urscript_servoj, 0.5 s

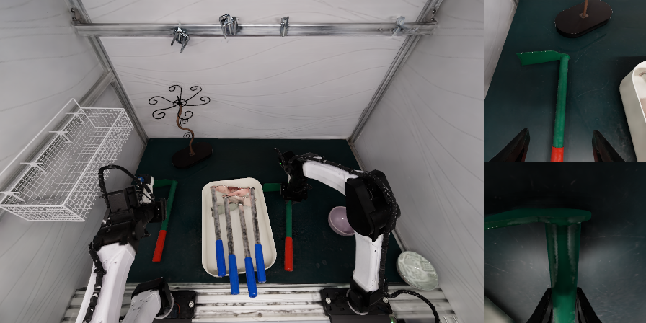R joints 23 119 87 -60 -4 34, 347 -149 42, -6 4 -100, -19 -98 -2, 23. L joints 14 51 38 -32 7 10, 275 355 176, 72 5 -69, 4 -100 -3, 61. Camera -58 61 794, 64 -1 -77, -2 -100 0
servoj([0.4066, 2.0805, 1.5207, -1.0482, -0.0614, 0.5851]) # right
rq_move(193) # right
servoj([0.2484, 0.8936, 0.6648, -0.5511, 0.1244, 0.1705]) # left
rq_move(89) # left

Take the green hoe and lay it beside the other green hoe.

servoj([0.5017, 2.0028, 1.9033, -1.3087, -0.1182, 0.8158]) # right
rq_move(238) # right
servoj([-0.7692, 0.9473, 0.8383, -0.8391, -0.4945, -0.4711]) # left
rq_move(87) # left
